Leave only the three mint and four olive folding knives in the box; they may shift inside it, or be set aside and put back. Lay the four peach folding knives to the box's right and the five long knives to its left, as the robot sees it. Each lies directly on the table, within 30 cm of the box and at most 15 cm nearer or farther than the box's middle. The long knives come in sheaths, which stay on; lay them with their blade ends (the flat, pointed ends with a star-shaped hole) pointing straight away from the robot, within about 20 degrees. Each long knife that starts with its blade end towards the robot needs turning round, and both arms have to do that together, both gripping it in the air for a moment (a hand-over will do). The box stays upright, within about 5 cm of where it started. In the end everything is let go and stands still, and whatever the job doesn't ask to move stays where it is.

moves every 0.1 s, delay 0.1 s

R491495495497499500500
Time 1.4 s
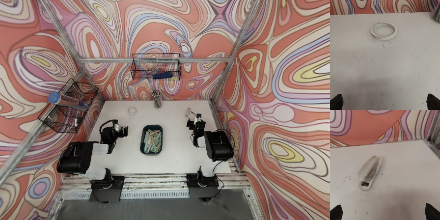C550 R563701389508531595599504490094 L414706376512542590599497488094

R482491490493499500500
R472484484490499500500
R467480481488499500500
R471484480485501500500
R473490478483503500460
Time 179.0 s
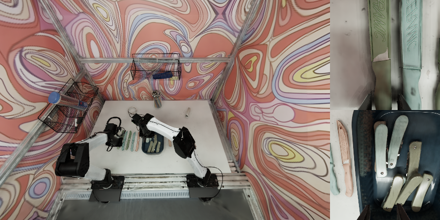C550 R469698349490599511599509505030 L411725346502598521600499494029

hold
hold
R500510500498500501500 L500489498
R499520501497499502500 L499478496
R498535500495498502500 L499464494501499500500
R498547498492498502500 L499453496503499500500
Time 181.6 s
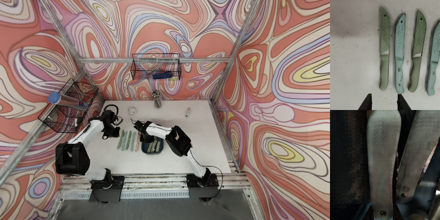C550 R465721348486599505599514508021 L411701352501599512600499499029

R502500500500501499479
R502493500
R502486500
R502471501
R503458502
R501455504
R502454503
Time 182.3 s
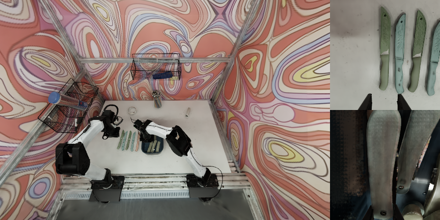C550 R465716349487599503599513507021 L411701352501599512600499499029

R504457501
R504457500
R502458501
R501459501502500503490
R501463501503500503490
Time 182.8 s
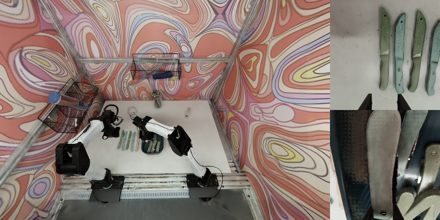C550 R466710349489599502599511507021 L411701352501599512600499499029

R501465501503500503490
R501465501503500503490
R500463502503500504490
R500463502504500504490
R500466502503500504490
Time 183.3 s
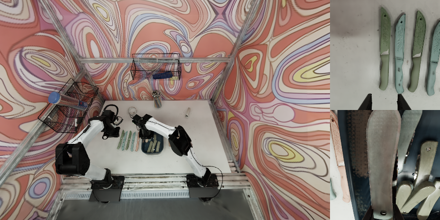C550 R466706349489599501599511507021 L411701352501599512600499499029

R500469501503500504490
R499470502504500504490
R499472502504500504490
R499472502504500504490
R499472502504500504490
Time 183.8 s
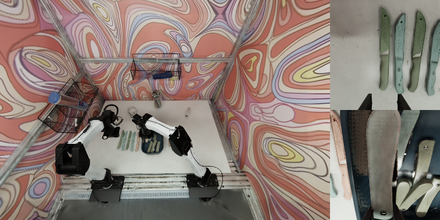C550 R467705349490599501599510507021 L411701352501599512600499499029

R499475502504500504490
R499481502503500503490
R500492501
hold
R501506500
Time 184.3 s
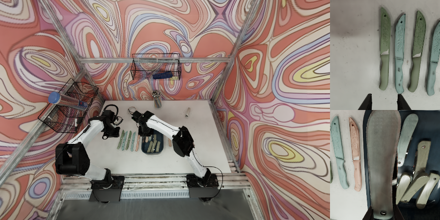C550 R466697349485599504599515507021 L411701352501599512600499499029

R501506500
R501506500
R501506500
R501506500
R501506500
R501506500
R501505500
R500505500
R500504500
R500503500
R500503500
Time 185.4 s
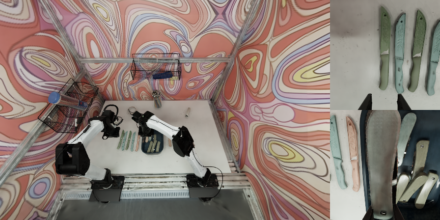C550 R466697349486599504599514507021 L411701352501599512600499499029

R500503500
R500502500
R500502500
R500502500
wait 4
R504501495500502499490
R509502490499503498490
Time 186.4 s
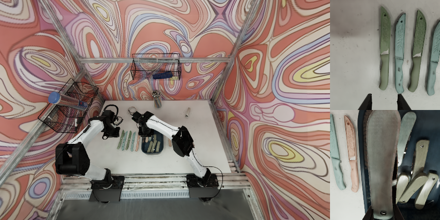C550 R467698349487599504599513507021 L411701352501599512600499499029

R519504481499507496490
R526497477500511496490
R529489474502514497490
R527483474503515499490
R520483479504513500490
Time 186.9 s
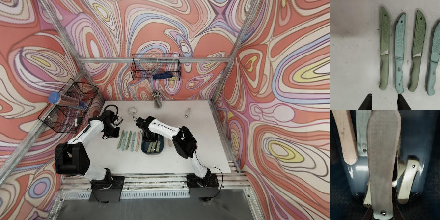C550 R479705340499600499600501496021 L411701352501599512600499499029

R516498483503512500490
R512512487503510500490
R509515489503508501490
R502514495503506503490
R494508501505504505490
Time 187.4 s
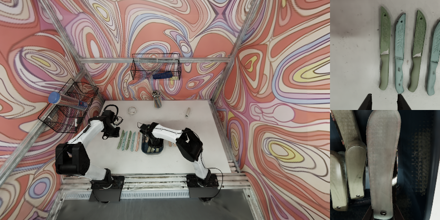C550 R487714333506600497599494486021 L411701352501599512600499499029

R491506504505503506490
R492505503505502505490
R493501502504502504490
R494501501503501503490
R495501501502501502490
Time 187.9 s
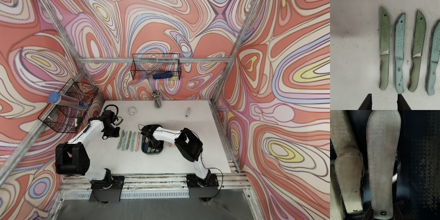C550 R486718334502600500599498485021 L411701352501599512600499499029

R497504499
R498504498
R499506498
R498507498
R499508498
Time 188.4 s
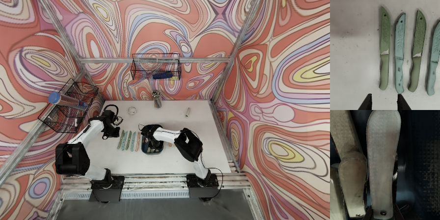C550 R485720335500600501599500485021 L411701352501599512600499499029

R499506498
R499503498
R498500498
R499500498
R499500497
R499500497
R499500497501501500514
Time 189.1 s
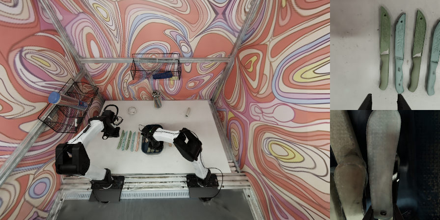C550 R485721335501600501599500485021 L411701352501599512600499499029

R499500498500501500507
R500500498500501500506
R502500497
R502500497
R502500497
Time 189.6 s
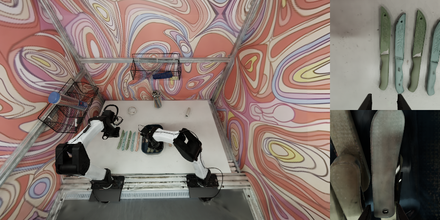C550 R485721335500600503599500484028 L411701352501599512600499499029

R502500497
R502500497
R502500498
R502500498
R502500498
R502500498
R502500498
R501500498
R501500498
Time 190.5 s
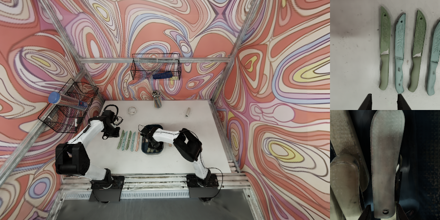C550 R485721335500600503599500483028 L411701352501599512600499499029

R501500498
R501500498
hold
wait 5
R500489500
R499477500
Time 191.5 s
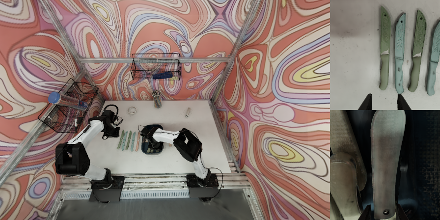C550 R485721334502600502599499484028 L411701352501599512600499499029

R497456504
R492436510503499504500
R478430531508496508500
R472435547511494511500
R471457554512492510500
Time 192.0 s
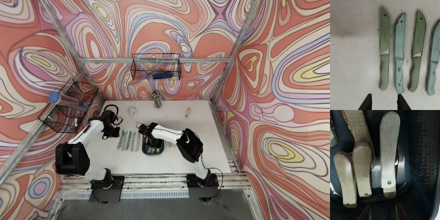C550 R481704336499600502599501487028 L411701352501599512600499499029

R475479555511491507500
R479497553509491503500
R483500542508493502500
R482494542510493504495
R482489542511494506495
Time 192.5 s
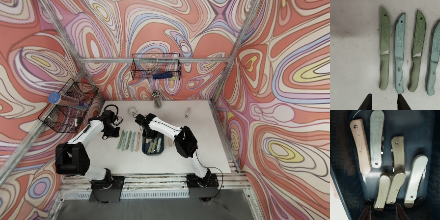C550 R475701348495600505600506496026 L411701352501599512600499499029

R481488544512495507500
R483491543511496506500
R485493539510496505500
R487493534510497504500
R489492530509498504500
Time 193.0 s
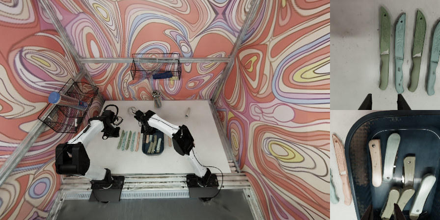C550 R470700356490599509599510503024 L411701352501599512600499499029

R490492529509499504500
R489491531509499505500
R490492532509499505500
R490492532509499504500
R490493530509499504500
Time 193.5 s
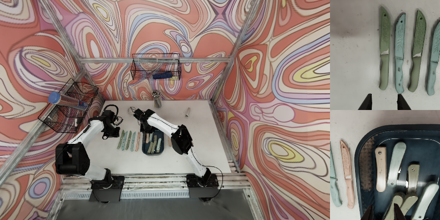C550 R468699359489599511599511505024 L411701352501599512600499499028

R491493527509500504500
R494493524508500504500
R494493524508501504500
R494493524508501504500
R494493524508501504500
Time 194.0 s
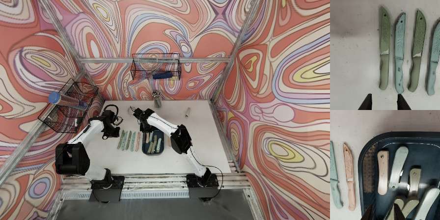C550 R468699360488599511599511507024 L411701352501599512600499499028

R495494521507501503500
R495495515506501503500
R495497508504500502500
R496499503
R498500500
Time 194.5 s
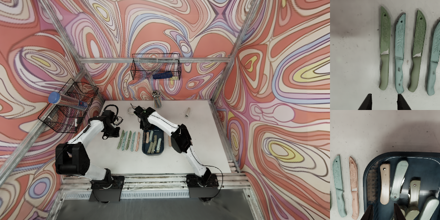C550 R467698365486597518599513506024 L411701352501599512600499499028

hold
hold
hold
R501501498
hold
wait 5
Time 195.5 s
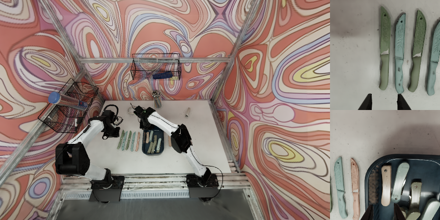C550 R466698366485597518599514506024 L411701352501599512600499499028

hold
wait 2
R499504498
R499510497
R498521496500499501500
R496526496501499503500
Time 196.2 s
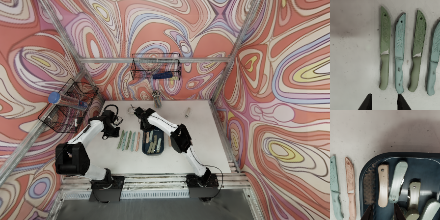C550 R468704364488598516599511506024 L411701352501599512600499499028

R493527499502498505500
R488520502504498507500
R483511505505498509500
R483501506505498508500
R484500506504498507500
